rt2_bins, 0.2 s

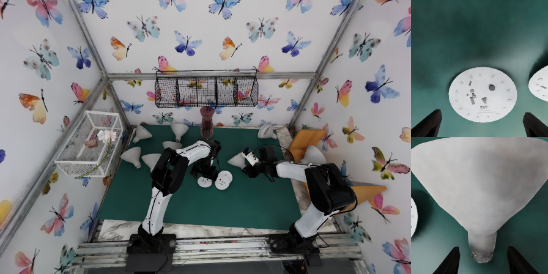R 366 -158 45, 47 40 -79, 64 -77 -1, 55. L 293 81 45, -17 1 -98, -32 -95 4, 92. Camera -149 81 885, 66 0 -75, 0 -100 1

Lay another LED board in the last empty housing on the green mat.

0 131 129 123 128 128 128 101 127 128 123 128 129 127 1
